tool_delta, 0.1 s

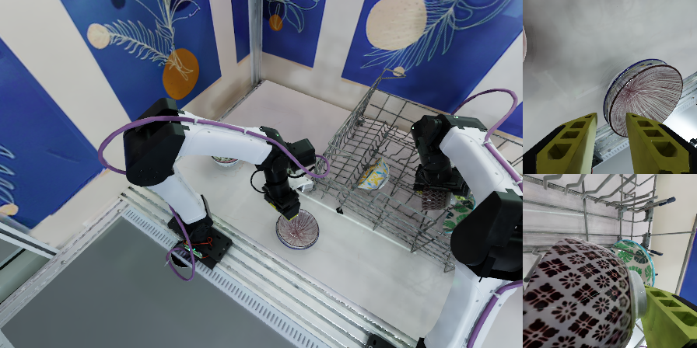R 499 575 338, 56 81 -16, 66 -55 -51, 60. L 66 634 312, 20 95 -25, 57 -32 -76, 34. Camera 708, 0 82 58, 100 0 0

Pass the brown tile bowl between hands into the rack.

R495493507508492499482 L500500500500500500499
